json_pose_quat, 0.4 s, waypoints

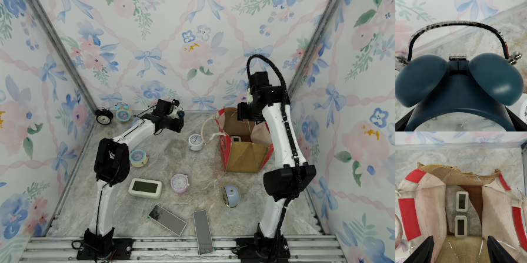R 437 -262 294, 48 1 -88, -2 -100 -2, 65. L 574 68 107, 64 -28 -72, -44 -90 -5, 88. Camera -115 -43 877, 63 -1 -78, -1 -100 1
{"right": {"position": [0.437, -0.262, 0.294], "rotation": [0.006, -0.969, 0.013, -0.248], "gripper": 0.065}, "left": {"position": [0.574, 0.068, 0.107], "rotation": [0.064, 0.901, -0.218, 0.370], "gripper": 0.088}}

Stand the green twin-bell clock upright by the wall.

{"right": {"position": [0.438, -0.260, 0.299], "rotation": [0.008, -0.966, 0.014, -0.257], "gripper": 0.064}, "left": {"position": [0.658, 0.003, 0.100], "rotation": [0.092, 0.843, -0.143, 0.511], "gripper": 0.072}}
